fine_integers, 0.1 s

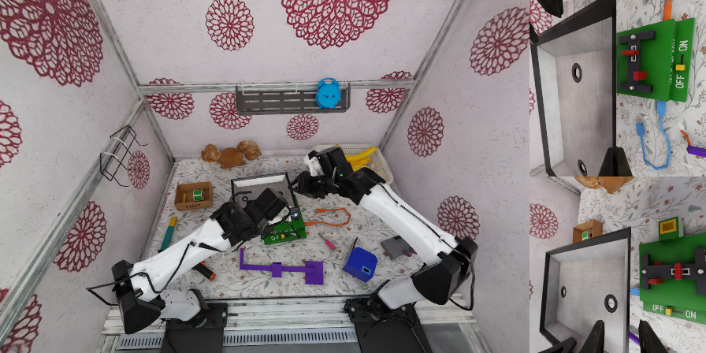R 323 -38 286, 41 61 -68, 11 -77 -63, 28. L 248 68 265, 65 -18 -74, -76 -10 -64, 2. Camera -121 67 881, 64 -1 -77, -3 -100 -2
32339,-3786,28594,-23832,569,-5651,2808,24785,6781,26461,-19031,18340,-8966,221

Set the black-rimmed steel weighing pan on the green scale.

33071,-2977,27369,-23930,745,-5537,2786,24744,6708,26371,-18986,18420,-8907,0
